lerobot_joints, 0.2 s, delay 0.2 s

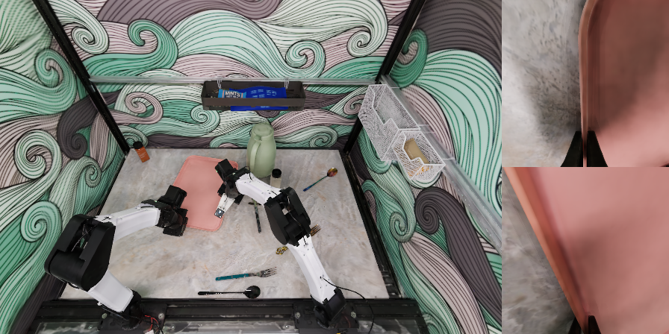R joints 37 138 112 -43 0 -117, 439 27 16, 30 21 -93, 38 87 32, 9. L joints -19 95 49 -28 -2 -98, 308 205 14, 28 -6 -96, 94 -18 29, 5. Camera -116 -58 877, 65 -1 -76, -1 -100 1
{"right_j1.pos": 37.2, "right_j2.pos": 138.2, "right_j3.pos": 112.1, "right_j4.pos": -43.0, "right_j5.pos": 0.1, "right_j6.pos": -117.2, "right_grip.pos": 10, "left_j1.pos": -18.5, "left_j2.pos": 95.1, "left_j3.pos": 48.7, "left_j4.pos": -27.6, "left_j5.pos": -2.1, "left_j6.pos": -97.7, "left_grip.pos": 6}

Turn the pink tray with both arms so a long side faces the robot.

{"right_j1.pos": 40.4, "right_j2.pos": 133.9, "right_j3.pos": 106.4, "right_j4.pos": -43.4, "right_j5.pos": 1.2, "right_j6.pos": -115.0, "right_grip.pos": 2, "left_j1.pos": -11.7, "left_j2.pos": 92.6, "left_j3.pos": 48.5, "left_j4.pos": -30.5, "left_j5.pos": 2.8, "left_j6.pos": -82.9, "left_grip.pos": 0}
